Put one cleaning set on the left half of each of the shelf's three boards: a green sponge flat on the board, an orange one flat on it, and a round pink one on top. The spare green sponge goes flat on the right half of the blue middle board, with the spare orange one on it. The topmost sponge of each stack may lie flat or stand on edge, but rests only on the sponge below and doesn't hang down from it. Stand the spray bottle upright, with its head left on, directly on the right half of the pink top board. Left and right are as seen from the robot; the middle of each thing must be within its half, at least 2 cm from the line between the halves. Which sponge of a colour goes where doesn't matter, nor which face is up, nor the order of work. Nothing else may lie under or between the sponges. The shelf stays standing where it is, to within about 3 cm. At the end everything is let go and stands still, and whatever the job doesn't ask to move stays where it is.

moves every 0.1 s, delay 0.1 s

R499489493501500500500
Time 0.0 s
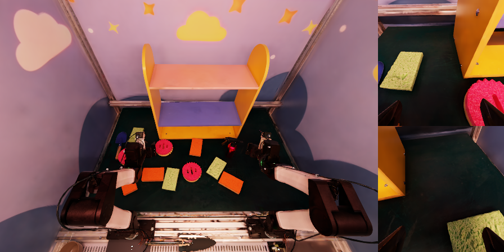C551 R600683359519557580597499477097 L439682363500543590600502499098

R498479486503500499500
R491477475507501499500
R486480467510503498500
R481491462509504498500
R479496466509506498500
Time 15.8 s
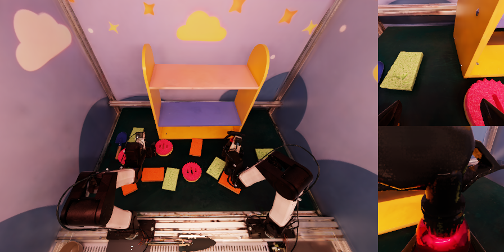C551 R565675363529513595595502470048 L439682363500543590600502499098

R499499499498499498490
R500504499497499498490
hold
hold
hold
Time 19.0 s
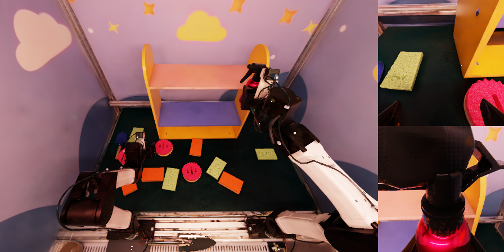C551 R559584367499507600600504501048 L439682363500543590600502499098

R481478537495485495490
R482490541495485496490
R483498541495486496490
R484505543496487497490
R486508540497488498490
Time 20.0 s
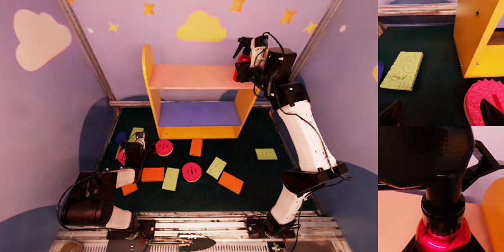C551 R554579395477516596597500524048 L439682363500543590600502499098

R494504513502496500490
R494505515502497500490
R494505514502497500490
R494506513503498500490
R494506512503498501490
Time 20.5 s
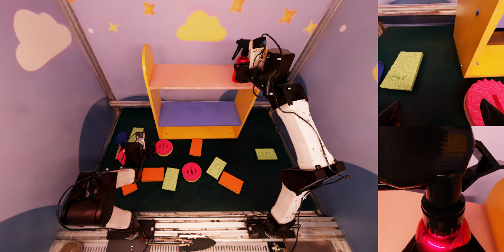C551 R554580396475517595597500526048 L439682363500543590600502499098

R495506511504498501490
R496499507505499501490
R497498504503499501490
R498498502
R498498501
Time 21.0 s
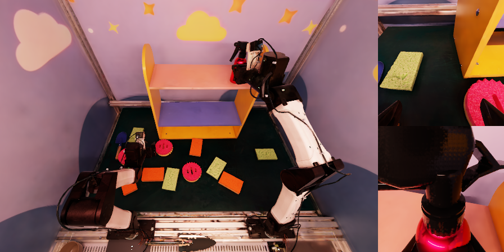C551 R553583399474515595596500526048 L439682363500543590600502499098

R498498501
R498498501
R498498501
R498498501
R498498501
R499498501
R499498501
R499498501
R500498501
R500498501
R500498501501500500533
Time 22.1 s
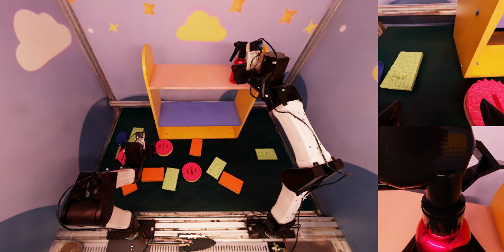C551 R552583399473515595596501527048 L439682363500543590600502499098

R500498501501500500533
R500498501501500500528
hold
hold
R500503501
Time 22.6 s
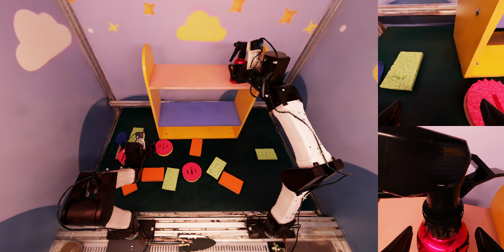C551 R552582399473513595596500527080 L439682363500543590600502499098

R500503501
R502504488
R504505475
R504509462497500499500
R504502451498500499500
R503493451500501500500
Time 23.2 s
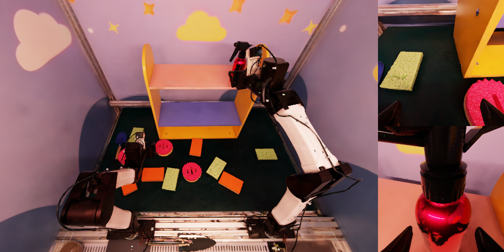C551 R554588394473520594596500527080 L439682363500543590600502499098

R499500451499501500500
R497512455496501499500
R497524457493501498500
R499521470494502498500
R499524469492502498500
